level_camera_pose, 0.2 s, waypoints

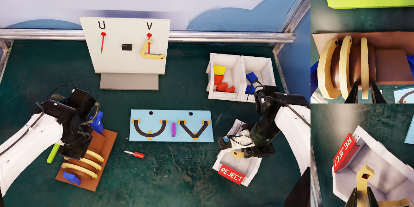R 312 761 246, -8 98 -18, -12 17 98, 13. L -202 778 256, 0 100 0, 28 0 96, 21. Camera 859, 3 88 48, 100 -3 0
R578690311492598482488517598013 L449694314500600500528500596021

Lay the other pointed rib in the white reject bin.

R577694313491598485486514598000
